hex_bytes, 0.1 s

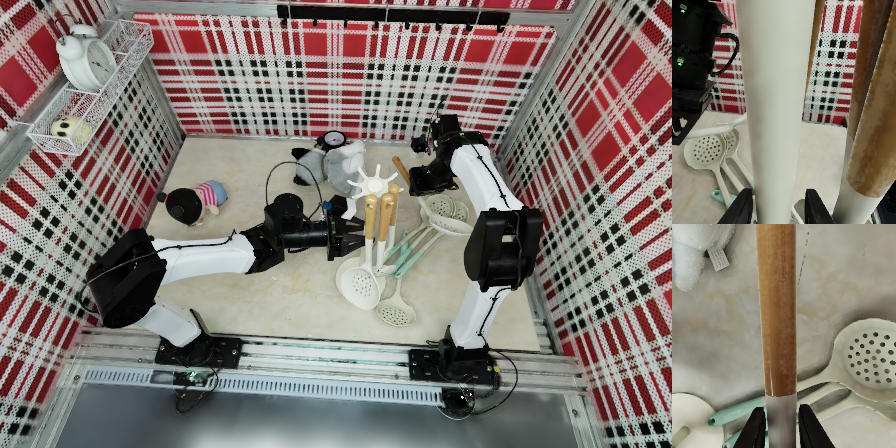R 222 720 593, -21 94 28, 95 13 27, 19. L 72 638 406, 99 8 8, 8 -1 -100, 35. Camera 885, 1 83 56, 100 -1 0

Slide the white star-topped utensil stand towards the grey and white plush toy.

800800800800800800FFF8077F97FC80880080FAFD
